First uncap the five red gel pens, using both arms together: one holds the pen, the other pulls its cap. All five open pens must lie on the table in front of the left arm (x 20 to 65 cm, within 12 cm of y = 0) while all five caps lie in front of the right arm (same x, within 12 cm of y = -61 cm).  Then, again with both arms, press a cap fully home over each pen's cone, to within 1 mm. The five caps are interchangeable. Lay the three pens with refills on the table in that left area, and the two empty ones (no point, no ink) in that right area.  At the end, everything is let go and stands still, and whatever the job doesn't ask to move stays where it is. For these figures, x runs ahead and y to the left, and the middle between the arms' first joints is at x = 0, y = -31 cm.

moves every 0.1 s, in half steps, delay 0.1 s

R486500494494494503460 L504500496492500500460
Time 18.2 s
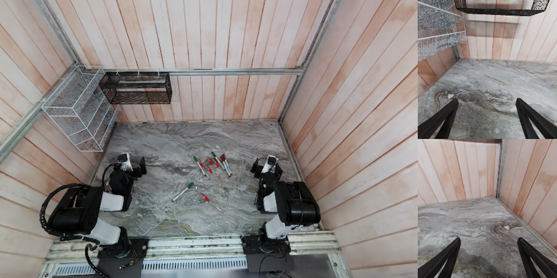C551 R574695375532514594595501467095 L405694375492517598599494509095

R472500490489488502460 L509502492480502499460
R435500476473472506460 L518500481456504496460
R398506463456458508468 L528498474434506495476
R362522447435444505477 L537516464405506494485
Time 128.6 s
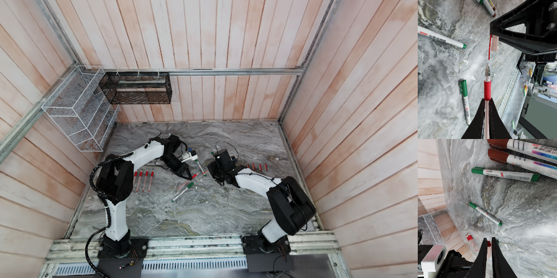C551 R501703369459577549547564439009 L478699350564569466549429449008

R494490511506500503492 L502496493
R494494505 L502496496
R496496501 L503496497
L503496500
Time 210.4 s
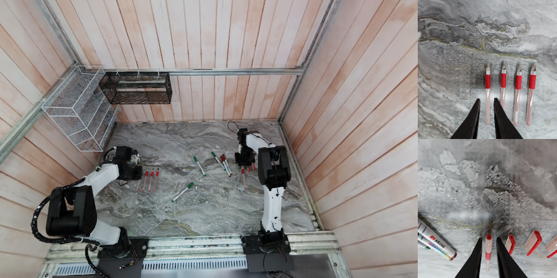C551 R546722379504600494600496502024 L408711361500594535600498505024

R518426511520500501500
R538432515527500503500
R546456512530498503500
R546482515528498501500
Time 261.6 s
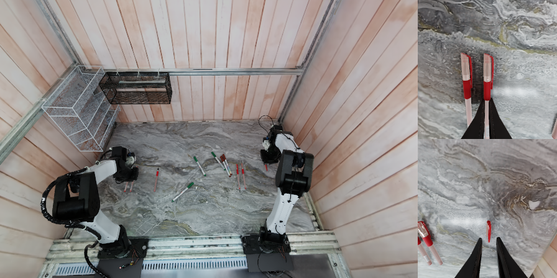C551 R579714381505600508600494502025 L400719362501597525600498505008

L500480500507500502517
L501472501510500502514
L501462501513500502500
L501444504513500502500
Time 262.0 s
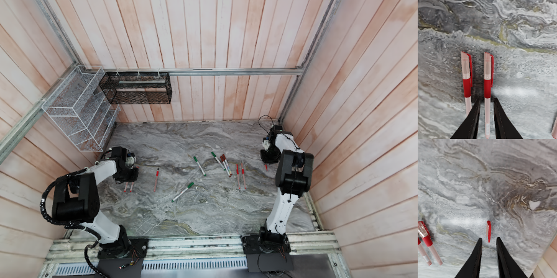C551 R579714381505600507600494503025 L400719361501597526600498505024

L501434504510500502500
L523440501
L542446505507500499500
L585458507507500496500
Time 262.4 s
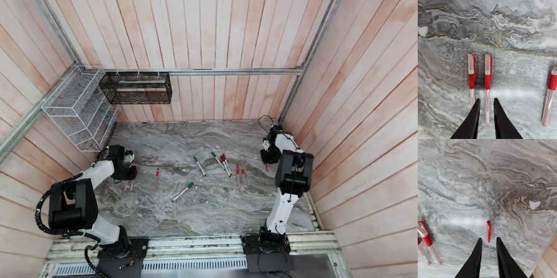C551 R579714381505600507600494503025 L401713361500596529600498504024

L619468506509498495500
L634476508509494495500
L631478508512490495500
L593490510510486496500
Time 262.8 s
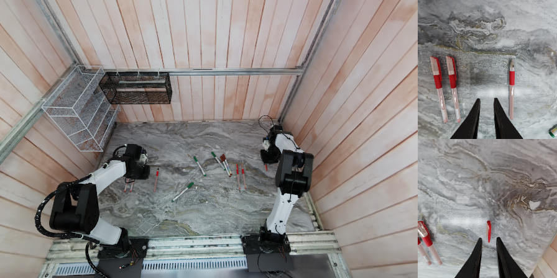C551 R579714381505600508600494503025 L420711361504595530600496499024

L560502516511484498500
L525502518510484499500
L508500515508488500500
L501496510506492500500
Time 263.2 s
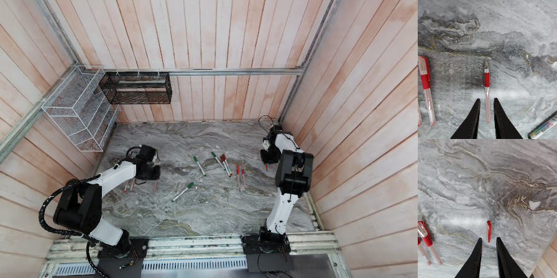C551 R579714381505600508600494503025 L430711361504594533600495503024

L503496506504496502500
L503496503
L503496503
L503496503
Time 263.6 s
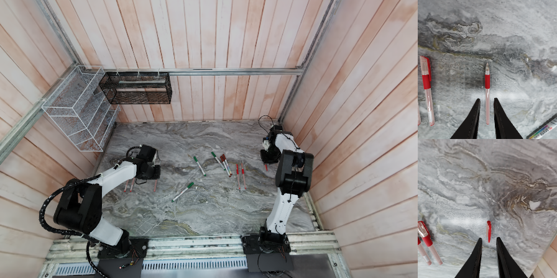C551 R579714381505600508600495503025 L431711362503594534600495505024

hold
hold
hold
hold
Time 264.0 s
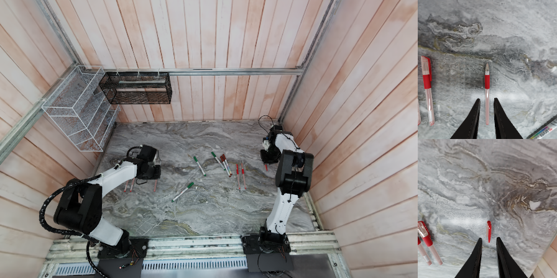C551 R579714381505600508600495503025 L431711362502594534600496505024

R500510500497502500500 L501508501497500500500
R501520499 L501518501494500500500
R501532499493502501500 L500532500490500501500
R501540499490502501500 L500540500486500502500
R500540497490502501500 L501536501489500502500
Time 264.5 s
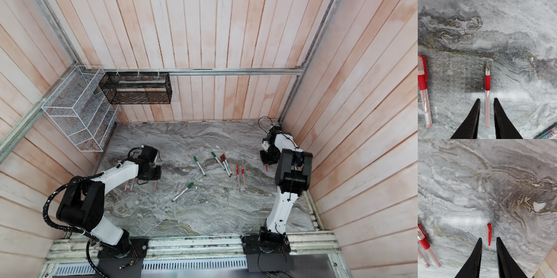C551 R579717381505600505600495503025 L430715362501595531600497505024

R500532500493502501500 L503528506490500501500
R501516501 L502512509
R503506503 L504502510
R501502504 L502500509
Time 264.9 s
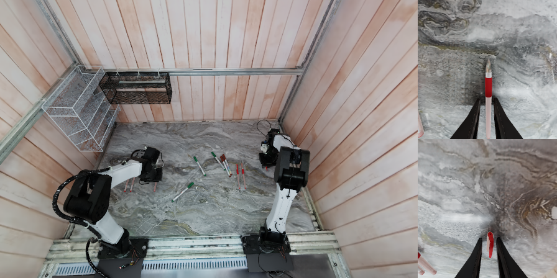C551 R578722380504600500600496503025 L430720361500597526600499505024

L503500506
L503500506
L501498504
L501498504
L501500504
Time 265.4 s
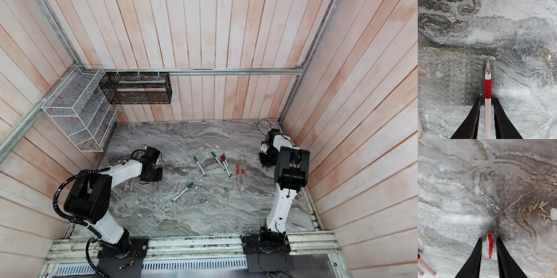C551 R579723381504600501600496503025 L431720362500597526600499505024

hold
hold
hold
hold
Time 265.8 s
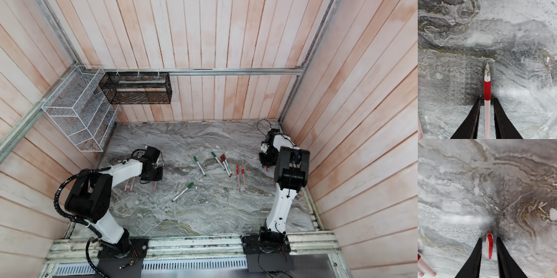C551 R579723381504600501600496503025 L431720362500597526600499505024

hold
R501500499497500500476 L501500499497500500477
R501500499497500500476 L500500497499500501477
R500500497497498500492 L500500497499500501491
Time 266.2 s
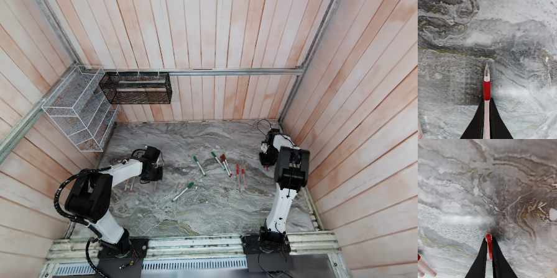C551 R579723381504600501600496502009 L431720362500597526600498505009

R499500493497498500492 L499500496499500501493
R500500494497498500492 L497500497500500500493
R499500493 L499500499500500500493
R500490494500500500492 L500490500504500499493
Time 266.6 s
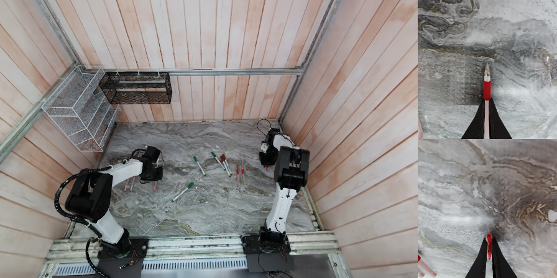C551 R579723382504600501600496502009 L431720362500597525600498505008

R500482497504500499492 L501480499507500499493
R500472497507500499492 L500472500509500498493
R500464497509500498492 L500464500513500496493
R500434497509500498492 L499442499510500496493
R499408499509500498492 L499424496506500497493
R480392499508506503492 L519412488502510490493
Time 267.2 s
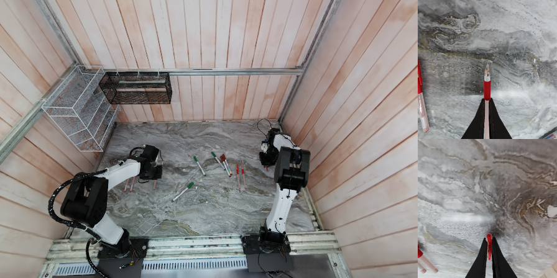C551 R578720380504600500600496503009 L431714363501596529600497505008

R460388501508514509492 L542404489502520482493
R416412490506530524492 L582426474496544463493
R374438480504542537492 L617450459490564450493
R340460473505552547492 L650474448480582437493
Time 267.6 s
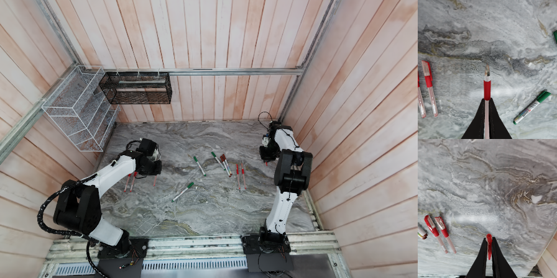C551 R573708381499600502600501495009 L437702362514595529599487496008

R326472472507560553492 L670482443474592429493
R320474480513566556492 L680486445465596426493
R320472496521570556492 L680486439458596427493
R321468506530572557492 L651482441461584436493
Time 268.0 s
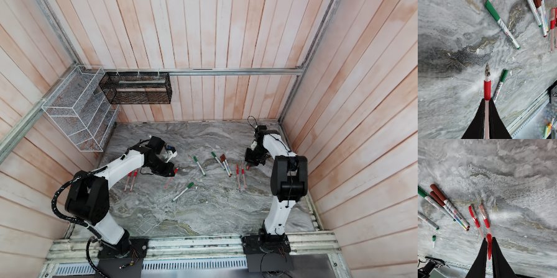C551 R547707374479598503593521470009 L460701356548588502582456463008

R321466514536574557492 L623476442463570444493
R322462524541574557492 L575472451474546459493
R326458534547572557492 L540472461480528472493
R343452535546564550492 L517476468488514481493
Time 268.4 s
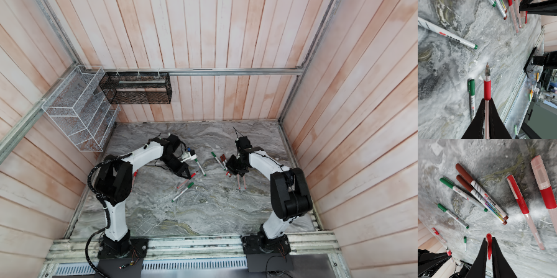C551 R521708367464591519574541447009 L477701352561574471555434449008

R363444533545558543492 L511480476491508487493
R399438535541546533492 L509486483492506488493
R431436531534536526492 L508488488493504490493
R466440534529526520492 L509490489495504491493
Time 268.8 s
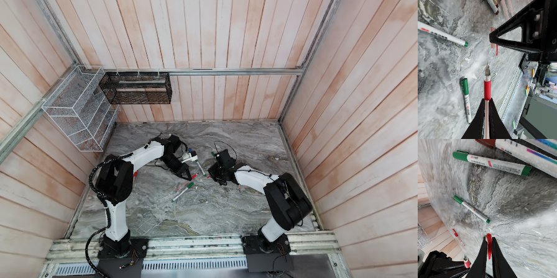C551 R500709364458583536557555439009 L478700350562571467551431449008

R484446533525520515492 L506492492496502493493
R494454529522514512492 L504496496497502494493
R492458524521508511492 L503498497
R491458519519504509492
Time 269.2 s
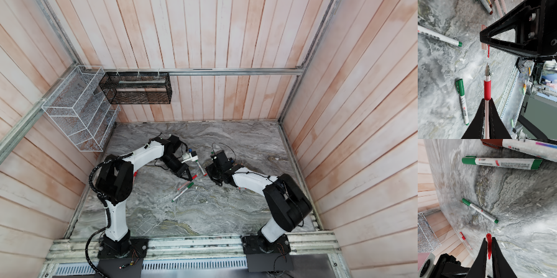C551 R498707366459580543549559436009 L479699349564568465548428449008

R489458518519504509492
R491462517517502509492
R494474514512502508492
R495488510507500505492
